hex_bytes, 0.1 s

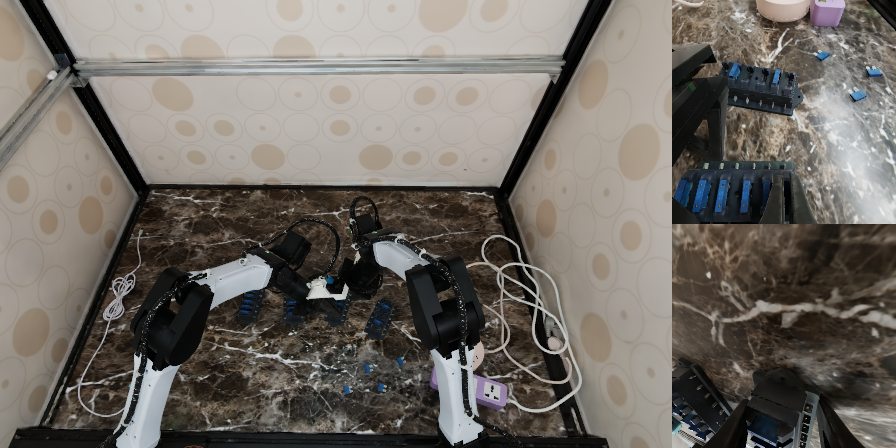R 17 904 488, -40 92 0, 88 38 -28, 49. L -12 879 422, 74 63 -24, -28 -3 -96, 4. Camera 929, -1 79 62, 100 1 0

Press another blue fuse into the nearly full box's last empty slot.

8008008008008008008C28067F97FD7F37E87EEFFF
